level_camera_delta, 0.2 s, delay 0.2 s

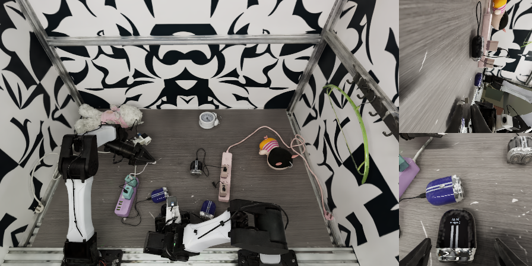R -104 843 278, -20 62 76, 98 10 18, 77. L -209 832 510, 90 38 -20, 38 -92 -4, 8. Camera 891, 0 78 63, 100 0 0

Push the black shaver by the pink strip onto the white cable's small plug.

R489481504507500504499 L500500500500500500492
